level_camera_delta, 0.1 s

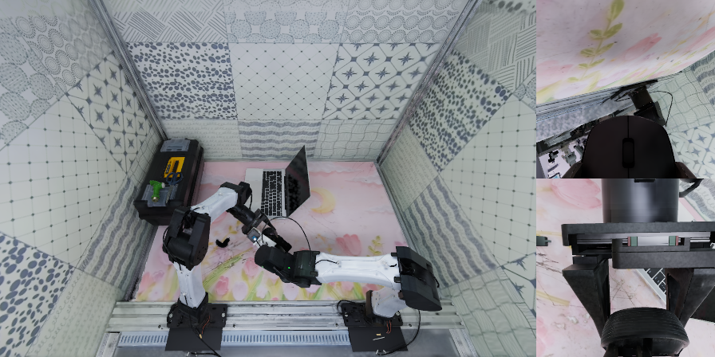R -3 745 314, -33 57 75, 67 -41 61, 13. L 1 783 355, 74 54 -40, 65 -42 63, 56. Camera 907, 0 78 63, 100 0 0

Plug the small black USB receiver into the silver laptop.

R516502489499500499494 L501502503502500500459
